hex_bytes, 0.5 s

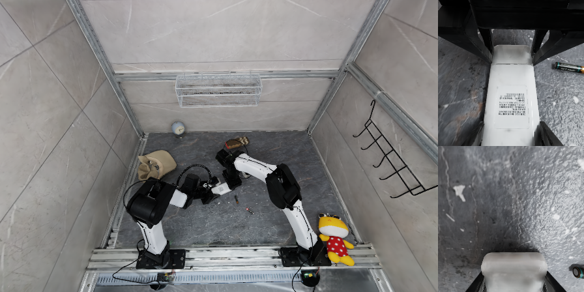R 58 884 447, -2 100 0, 41 1 -91, 53. L -25 890 410, 74 57 34, 42 0 -91, 53. Camera 907, -1 78 63, 100 1 0

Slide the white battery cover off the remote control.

98A7EB7E48187BE7E48FC7E98028078067D67F9962
